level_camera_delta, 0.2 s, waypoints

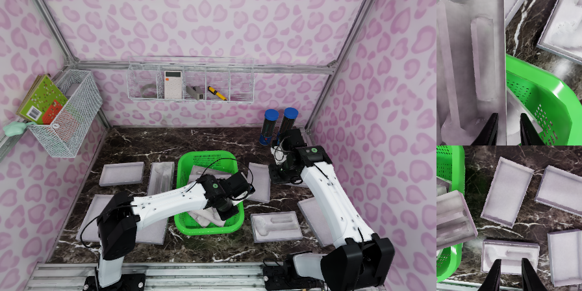R 220 658 402, -5 94 32, 99 0 16, 21. L 44 757 335, 21 94 26, 44 15 -89, 25. Camera 876, 1 77 64, 100 -1 0

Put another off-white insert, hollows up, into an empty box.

R500500500500500500501 L498502503500500500499
